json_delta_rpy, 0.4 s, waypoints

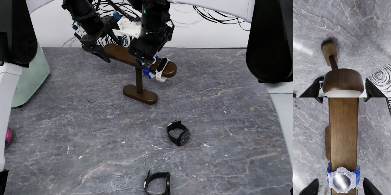R 400 10 177, 41 12 -90, 82 -48 31, 65. L 477 122 150, 11 -46 -88, 81 -48 35, 69. Camera -198 -20 541, 76 5 -65, 5 -100 -2

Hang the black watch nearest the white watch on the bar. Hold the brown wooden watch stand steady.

{"right": {"position": {"x": -35.5, "y": -46.8, "z": 15.2}, "rotation": {"roll": 0.1, "pitch": -1.9, "yaw": 0.4}, "grip": 0.76}, "left": {"position": {"x": -8.0, "y": 16.1, "z": 29.5}, "rotation": {"roll": 1.9, "pitch": -2.4, "yaw": -2.5}, "grip": 0.76}}
